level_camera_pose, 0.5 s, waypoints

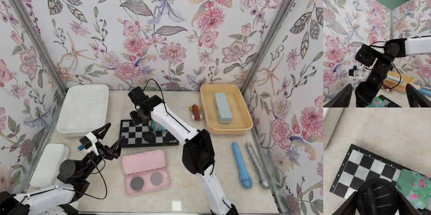R -92 755 563, -22 87 43, 89 0 45, 60. L -167 611 387, 61 -40 68, 74 -1 -67, 82. Camera 898, 1 77 64, 100 -1 0
R477689391478587543589500545060 L458653347561460568574499433082

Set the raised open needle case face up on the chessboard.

R474709396482587545593500537048 L455655349558463573578499438082
